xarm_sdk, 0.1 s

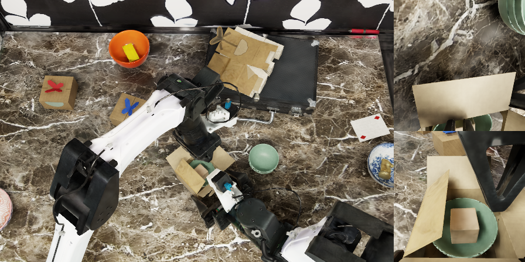R 249 -18 47, 69 61 -38, 66 -75 0, 93. L 317 -7 68, -22 -27 -94, -71 -62 34, 8. Camera -1 -3 939, 40 2 -92, 1 -100 -2
right.set_servo_cartesian([248.6, -17.6, 46.6, -179.8, -67.5, 41.5])
right.set_gripper_position(849)
left.set_servo_cartesian([317.2, -7.2, 67.6, 159.8, -3.5, -47.6])
left.set_gripper_position(71)

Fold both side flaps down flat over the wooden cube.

right.set_servo_cartesian([250.3, -16.5, 49.4, -179.8, -68.1, 40.8])
right.set_gripper_position(847)
left.set_gripper_position(65)
